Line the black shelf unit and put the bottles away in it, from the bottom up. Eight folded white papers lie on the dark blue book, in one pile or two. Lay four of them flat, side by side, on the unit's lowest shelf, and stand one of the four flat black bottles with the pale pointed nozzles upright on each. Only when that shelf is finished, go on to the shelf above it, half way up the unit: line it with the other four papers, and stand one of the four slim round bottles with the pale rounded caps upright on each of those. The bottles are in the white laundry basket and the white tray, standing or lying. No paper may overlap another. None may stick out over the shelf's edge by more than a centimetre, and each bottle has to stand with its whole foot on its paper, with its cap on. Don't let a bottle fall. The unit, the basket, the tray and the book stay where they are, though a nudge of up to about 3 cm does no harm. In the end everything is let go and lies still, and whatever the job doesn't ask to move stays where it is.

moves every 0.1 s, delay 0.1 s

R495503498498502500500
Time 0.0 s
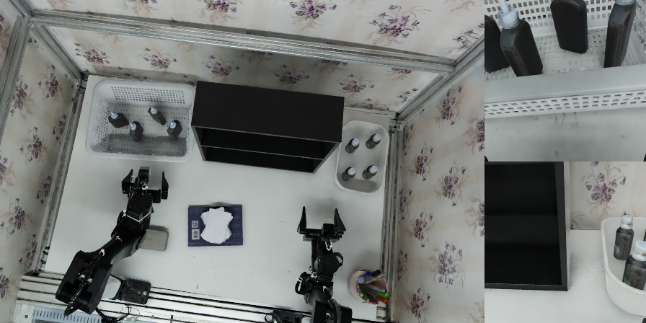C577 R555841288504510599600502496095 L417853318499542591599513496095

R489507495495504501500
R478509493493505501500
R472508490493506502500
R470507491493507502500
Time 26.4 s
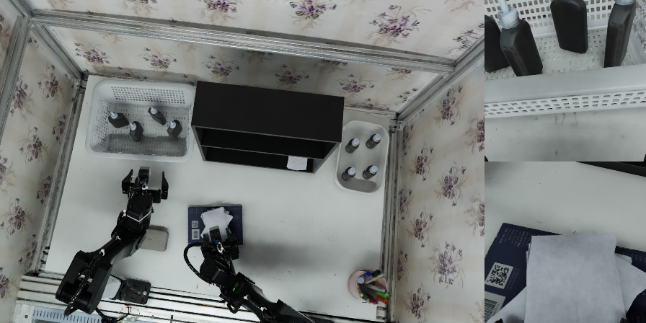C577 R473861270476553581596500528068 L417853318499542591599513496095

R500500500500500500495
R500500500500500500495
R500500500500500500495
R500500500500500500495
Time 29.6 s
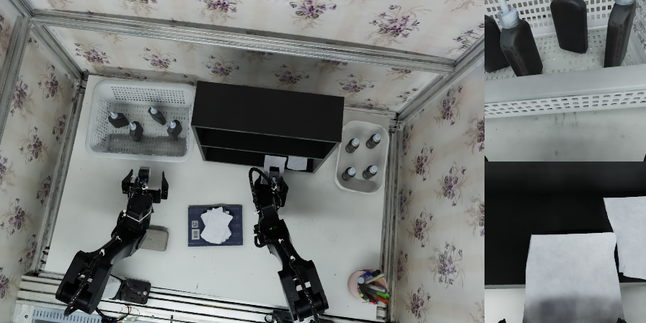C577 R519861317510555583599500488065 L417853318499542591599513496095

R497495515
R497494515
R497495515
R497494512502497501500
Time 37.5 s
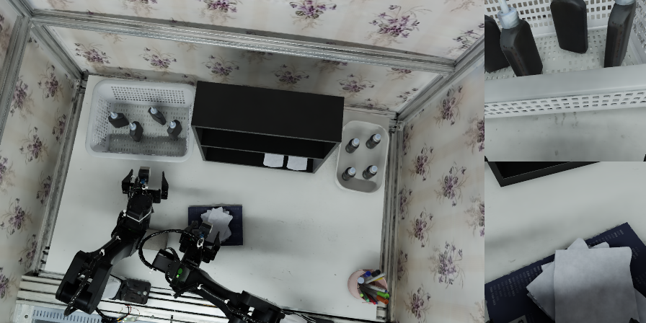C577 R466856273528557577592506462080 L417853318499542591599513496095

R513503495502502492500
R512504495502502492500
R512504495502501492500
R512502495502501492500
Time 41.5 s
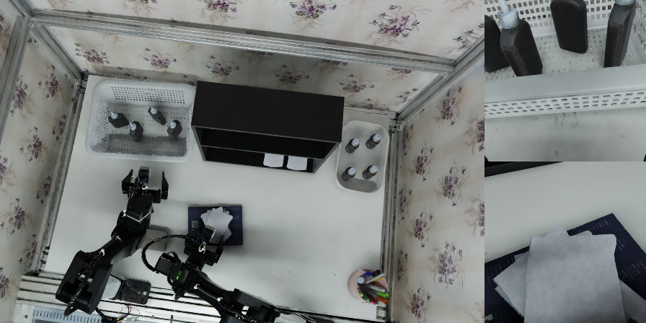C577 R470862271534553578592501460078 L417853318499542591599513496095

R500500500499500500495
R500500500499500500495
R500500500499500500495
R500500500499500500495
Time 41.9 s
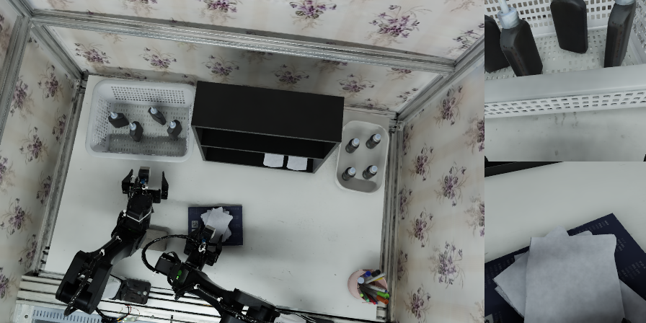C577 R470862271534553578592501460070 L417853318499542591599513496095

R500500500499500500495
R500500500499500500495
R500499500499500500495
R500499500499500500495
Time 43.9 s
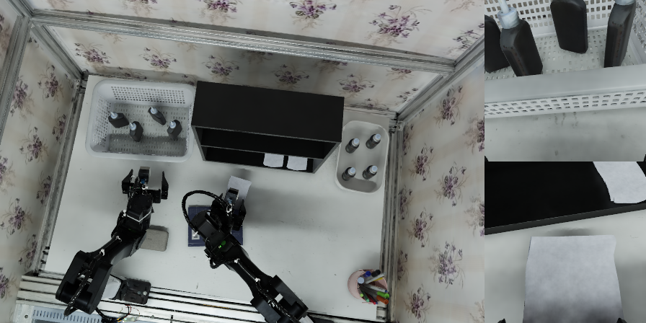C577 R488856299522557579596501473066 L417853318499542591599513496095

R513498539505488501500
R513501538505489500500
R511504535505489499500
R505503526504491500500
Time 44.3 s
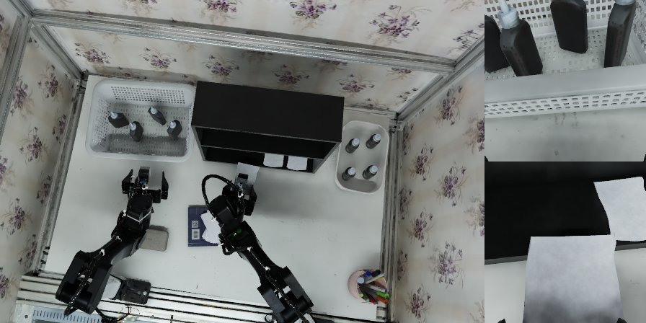C577 R495857311516557581598500480066 L417853318499542591599513496095

R501500523505492500500
R499497522506493501500
R498497523506494502500
R498494523506495502500
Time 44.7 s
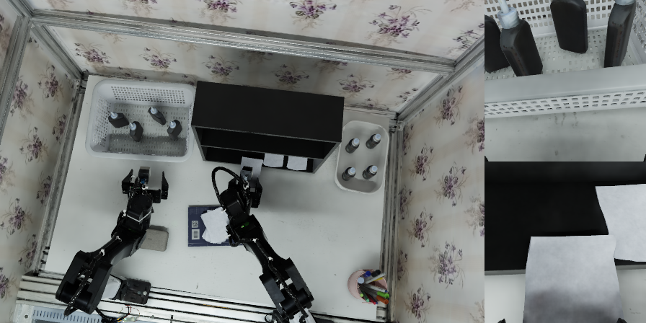C577 R499861316513558580599497486066 L417853318499542591599513496095

R497490521507496503500
R496487520508497503500
R495487518507498504500
R494488519507498504500
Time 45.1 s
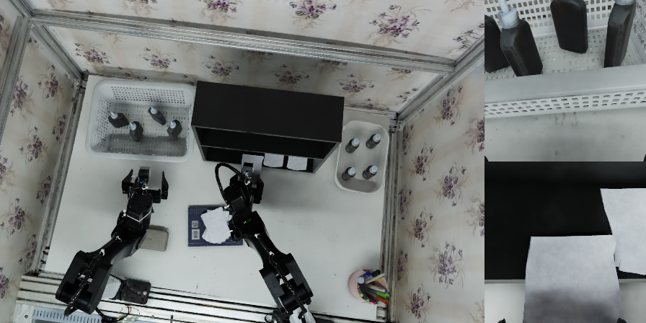C577 R499863319511558580599496489066 L417853318499542591599513496095

R495489519507499504500
R497490519507499503500
R497490515507499503500
R496488513507499503500
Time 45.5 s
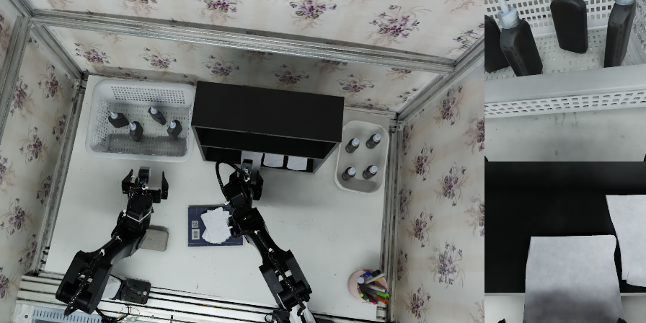C577 R499863322511558581599497489066 L417853318499542591599513496095

R495487511507499503500
R495486511507499503500
R495487510507500504500
R495487510507500504500
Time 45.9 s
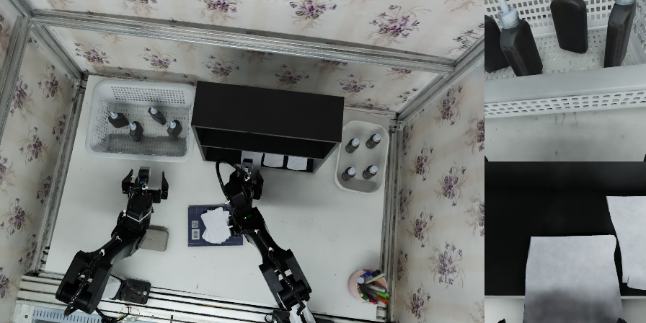C577 R499863322510558581599496490066 L417853318499542591599513496095

R496488509506500503500
R497491507505500503500
R499494505503500502500
R500498502
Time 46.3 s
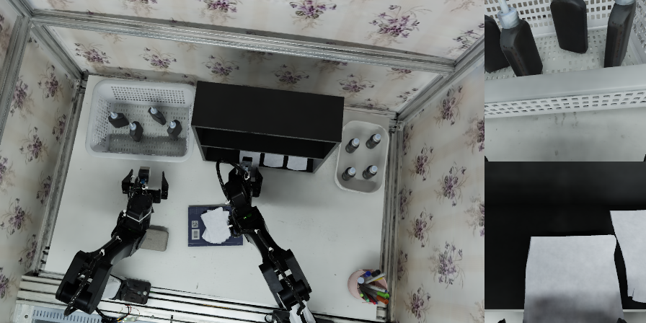C577 R498860325509554584599500490066 L417853318499542591599513496095

hold
hold
hold
hold
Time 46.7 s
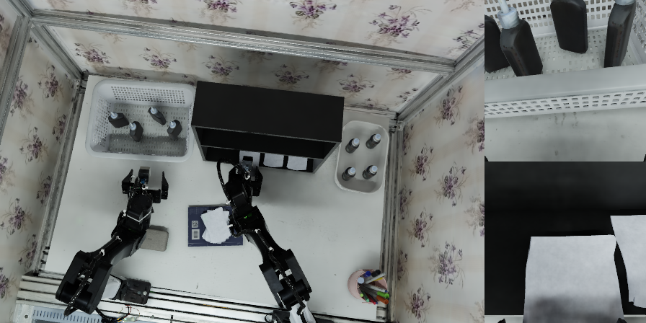C577 R498860325508553584599501490066 L417853318499542591599513496095

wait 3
R501502504
R501504510
R502506518
R504507521499499499500
R503505516
R503505513
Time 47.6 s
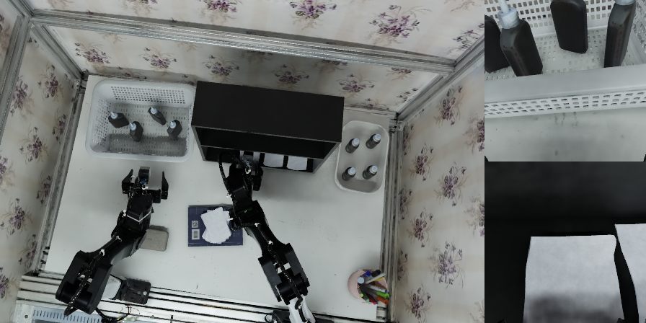C577 R499862331508553584599501489066 L417853318499542591599513496095

R501504511
R500505510
R500506508
R501506506
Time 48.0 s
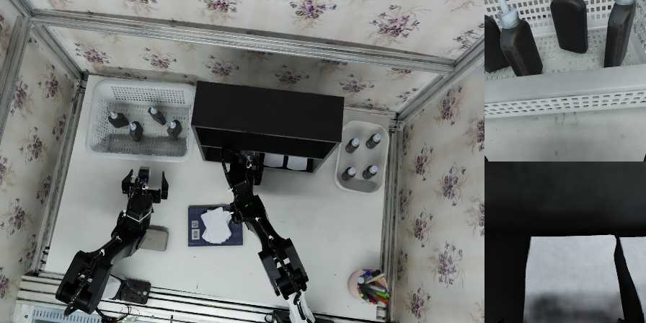C577 R499863335508553585599501490066 L417853318499542591599513496095

R502506504
R502508503
R501509503
R500508503
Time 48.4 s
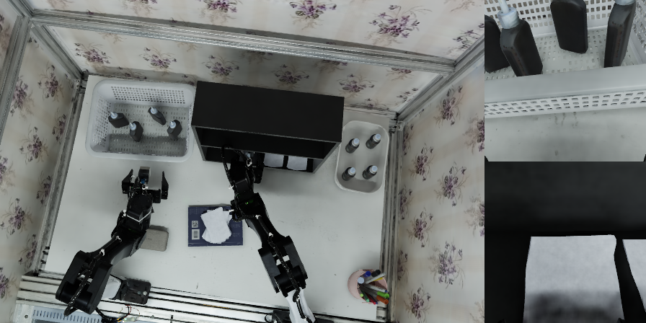C577 R499865337508553584600501490066 L417853318499542591599513496095

R500504502
hold
hold
hold
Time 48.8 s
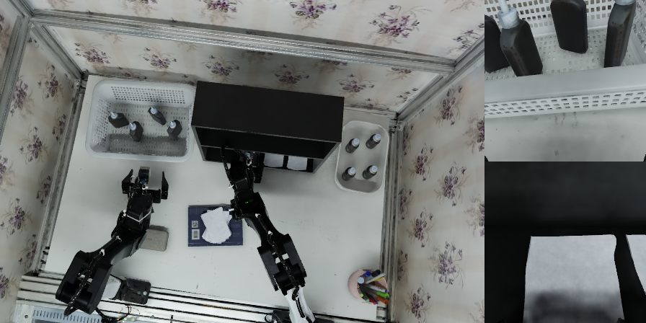C577 R499867337508554584600500490066 L417853318499542591599513496095

hold
hold
R500499501500500500514
R500499501500500500508
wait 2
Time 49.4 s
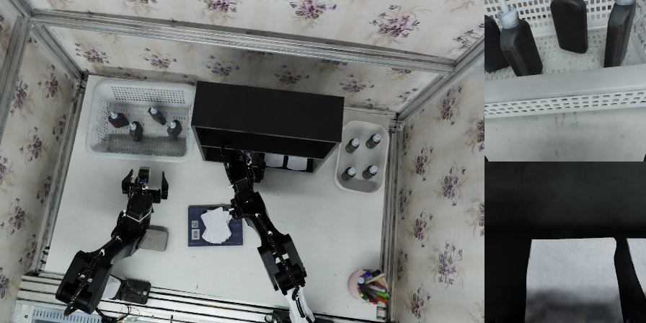C577 R499866337508554584600500491075 L417853318499542591599513496095

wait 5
R500497500501500500500
R500492501
R500483501503500501500
R499475502505500502500
R497476487502500500500
R495477472499500498500
R497478473
R496476470500502499500
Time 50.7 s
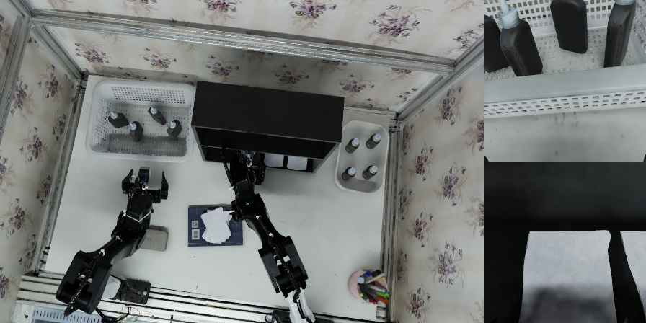C577 R500865334508556583600499491074 L417853318499542591599513496095

R497477468501504500500
R497481460500507500500
R493480457501510500500
R489479457502511501500
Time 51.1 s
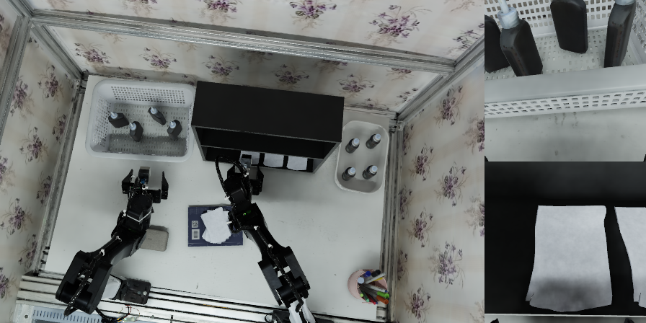C577 R497863324510558581599496490074 L417853318499542591599513496095

R488481456502512501500
R491483457502513500500
R492484457502513500500
R493483457503513500500
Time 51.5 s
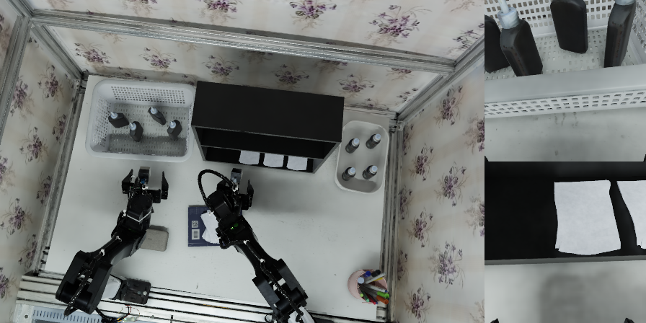C577 R490860312515558580599496485074 L417853318499542591599513496095

R493482457503513500500
R492479458504512501500
R491477460505512501500
R490476461505512502505
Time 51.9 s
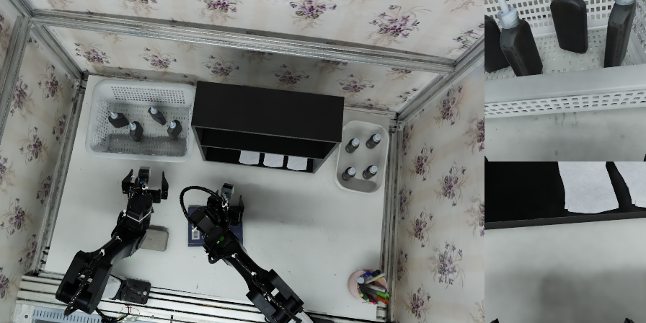C577 R484859300520559579597496478074 L417853318499542591599513496095

R490476462506512502505
R492482460505511500505
R494489458504511498500
R494492460504510498500
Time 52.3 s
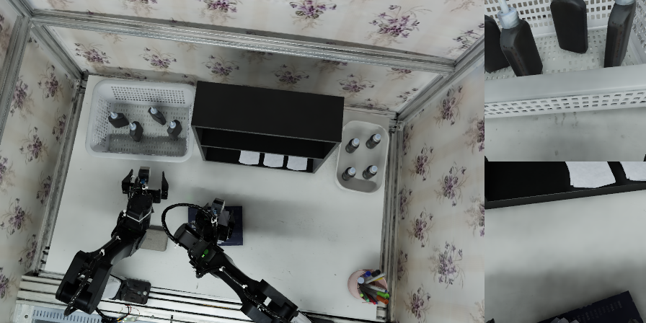C577 R476856288524558578596498472080 L417853318499542591599513496095

R495496464504509498500
R501499473504508497500
R504499477504508497500
R504497481504508497500
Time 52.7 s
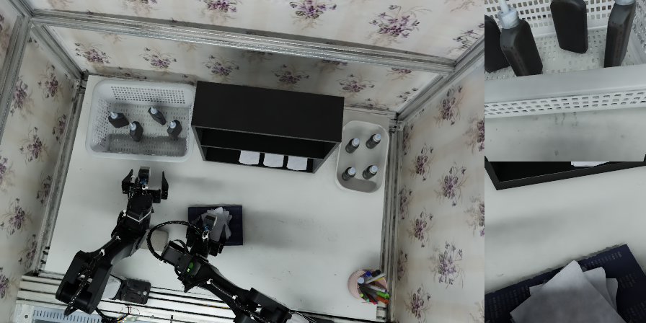C577 R471856278526558577595501468080 L417853318499542591599513496095

R502495483504507497500
R502495484504506496500
R505495487504505496500
R508497491504504495500
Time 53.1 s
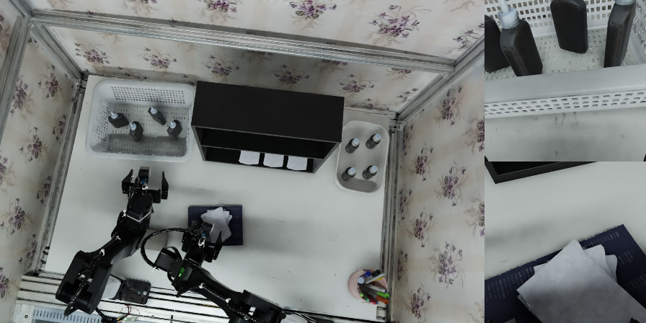C577 R468857273529558576593503463080 L417853318499542591599513496095

R509500494504503495500
R509502496504502495500
R508503497504502495500
R507501497504501495500
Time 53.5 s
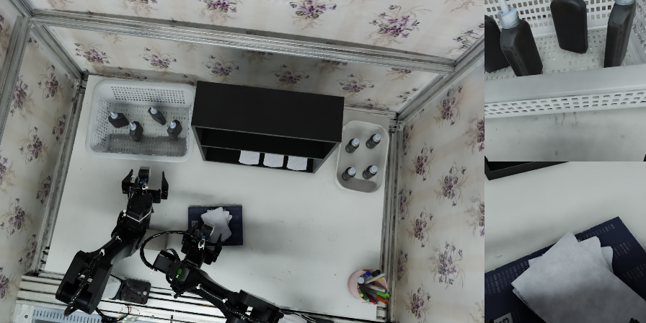C577 R468858272531558576592503460080 L417853318499542591599513496095

R507500497504501495500
R507497497504501495500
R507496497504500495500
R507496497504500495500
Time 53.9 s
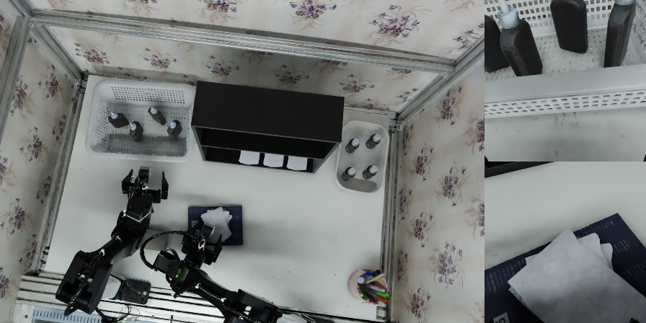C577 R468860272531557576591503460080 L417853318499542591599513496095

R507496497503500495500
R507497497503500495500
R507498498501500496500
R506499498501501497500
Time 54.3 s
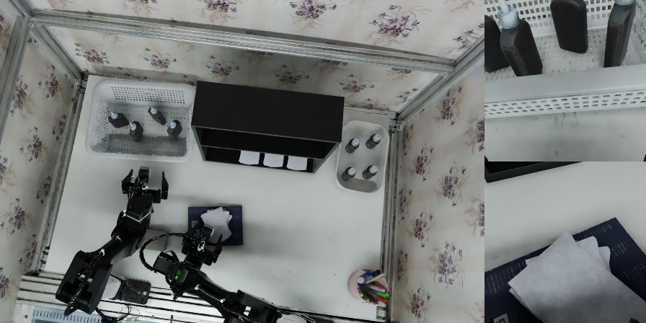C577 R469859271532554577592502460080 L417853318499542591599513496095

R503499499
hold
hold
hold
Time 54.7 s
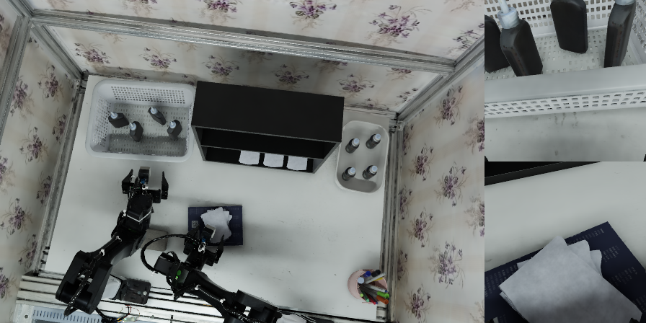C577 R470858271534553578591500459080 L417853318499542591599513496095

hold
hold
R495495503501496504500
R491489505502493507500
R491487506502487508500
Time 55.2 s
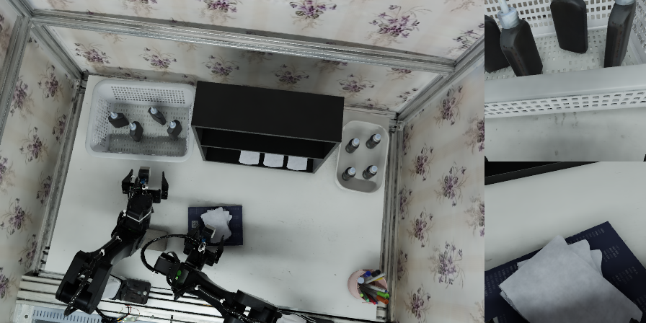C577 R471859271534553578592500460080 L417853318499542591599513496095

R490480508502483510500
R490478508502480510500
R488479508501477509500
R488483508501475507500
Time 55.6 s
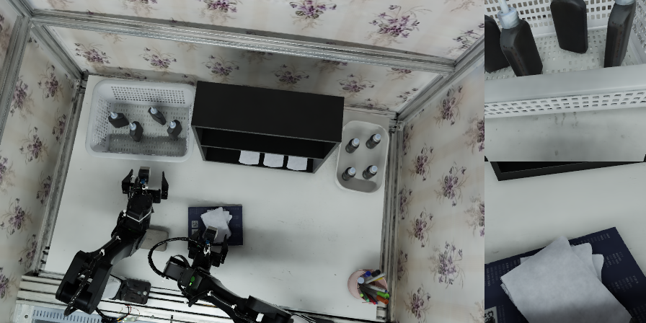C577 R472857270521553582597501474080 L417853318499542591599513496095

R488483507501473506500
R486482506502471506500
R484480506503470507500
R486483505503470505500
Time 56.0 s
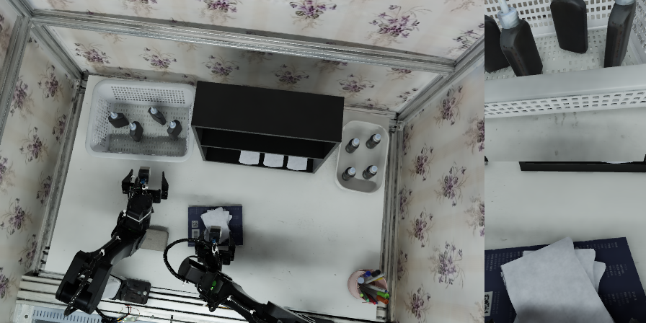C577 R475857270506555583600499493080 L417853318499542591599513496095

R488486504503471504500
R487486503503477504500
R487486503504477504500
R486485503504477505500
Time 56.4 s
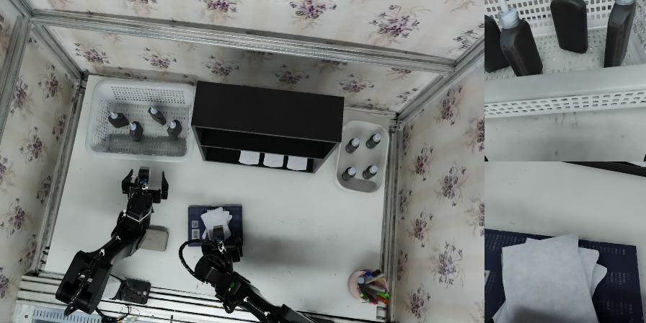C577 R477859270488557581598496517080 L417853318499542591599513496095

R488485503504480506500
R486485504504485507500
R482486503505489509500
R483489503505491509500
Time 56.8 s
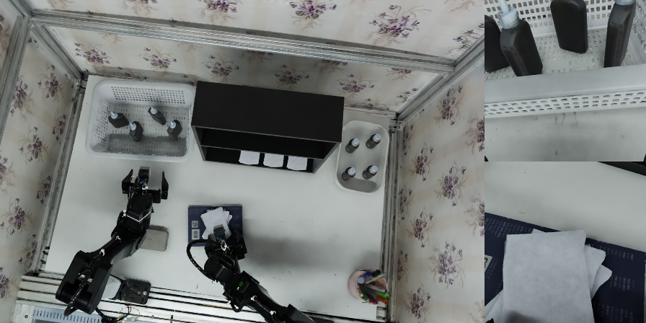C577 R479860270480559579596494529080 L417853318499542591599513496095

R486492503504493508500
R487493503504494508500
R488492503503495507500
R489492503503495506500
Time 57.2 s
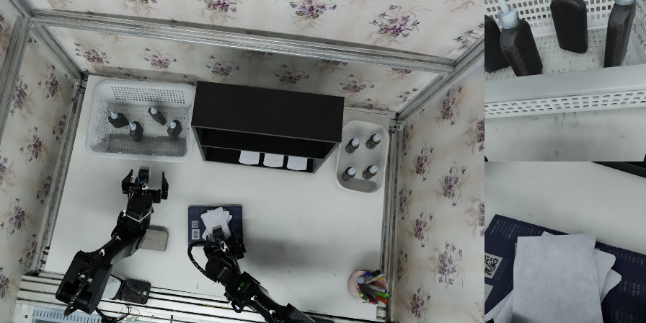C577 R477860270476557579595496532080 L417853318499542591599513496095

R489490503503495506500
R489490503503495506500
R489491503502496506500
R491492502502497506500
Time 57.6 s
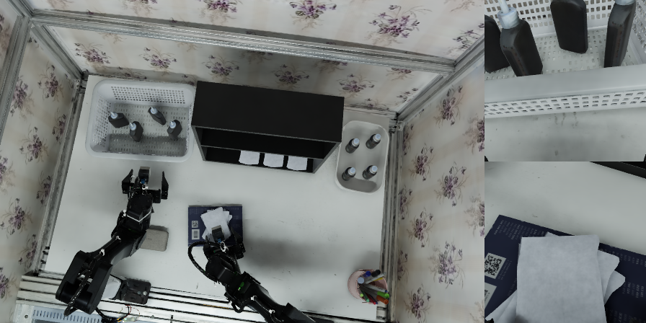C577 R476860270474556579594497534080 L417853318499542591599513496095

R494493502502498505500
R496495502502499503500
R498496501
R499497501
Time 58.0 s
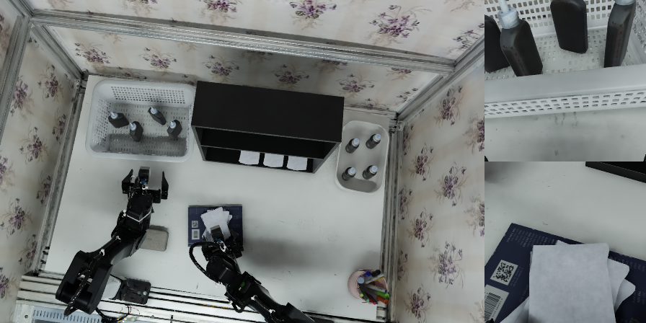C577 R474859270470554579593500536080 L417853318499542591599513496095

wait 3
R500500501
R499501501500500501500
R499505501
R499508501
R500510500
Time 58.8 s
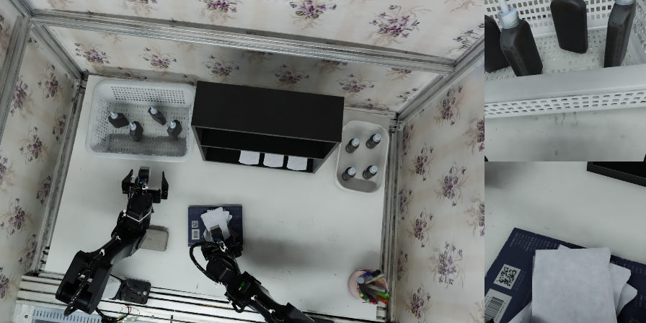C577 R473858271469552579593501536080 L417853318499542591599513496095

R502512499
R501511499
R501511499499500499500
R501511500
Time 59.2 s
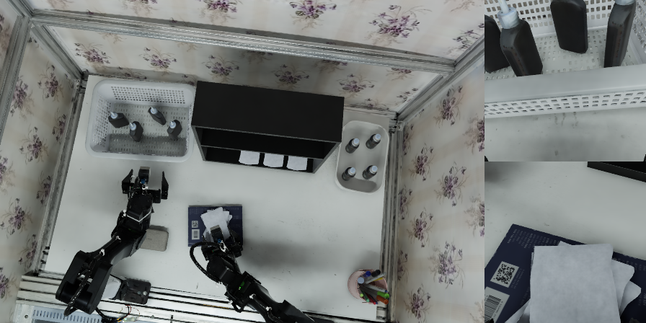C577 R474860271469553579593501536080 L417853318499542591599513496095

R501510499
R501508499
R502507499
R501505499
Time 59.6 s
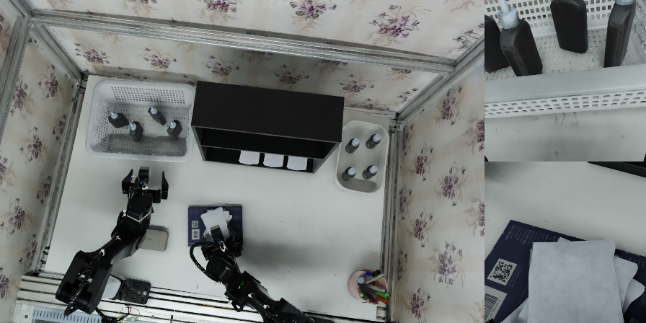C577 R473862271469553579593501536080 L417853318499542591599513496095

R502506499
R502506499
R502506499
R502505499
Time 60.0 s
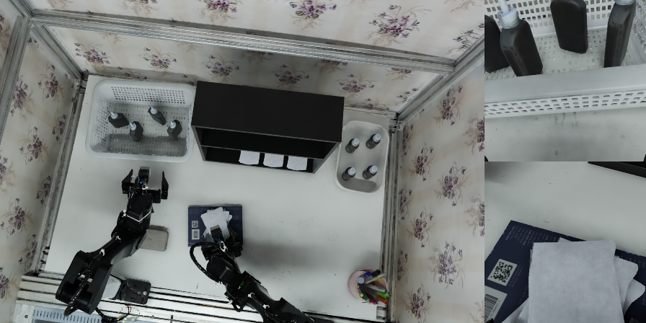C577 R473862271469553579593501536080 L417853318499542591599513496095

R501503499
hold
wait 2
R500501500500500500495
R500501500500500500495
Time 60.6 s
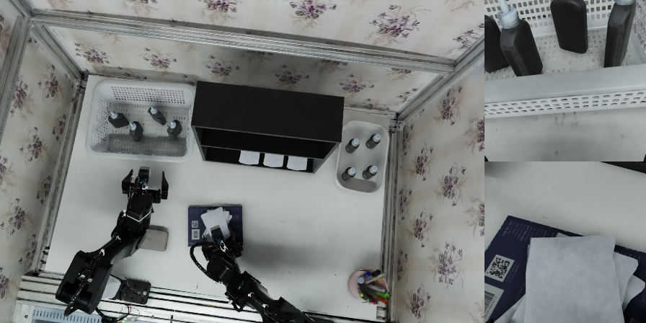C577 R474863271469553579593500536079 L417853318499542591599513496095

R500500500500500500495
R500500500500500500495
R500499500500500500495
R500499500500500500495
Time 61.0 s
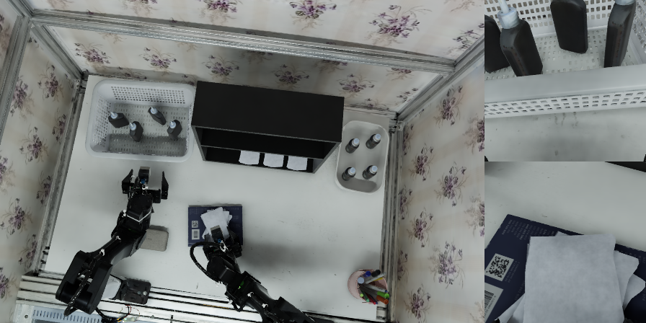C577 R474863271469554579593500536072 L417853318499542591599513496095

R500499500500500500495
R500499500500500500495
R500499500500500500495
R500499500500500500495
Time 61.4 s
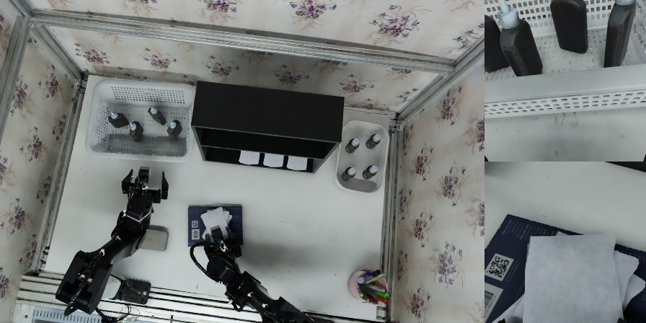C577 R474863271469554579593500536066 L417853318499542591599513496095

R500499500500500500495
R500499500500500500495
R498491501502500502509
R497482502503500504500
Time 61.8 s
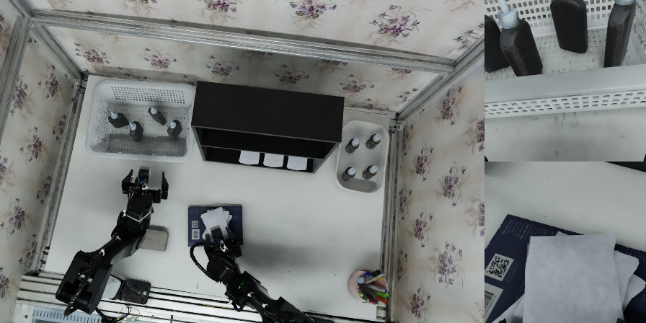C577 R474863271469554579593500536065 L417853318499542591599513496095

R498475509503504504500
R500469515503507503500
R502475528502511501500
R505482537500514499500
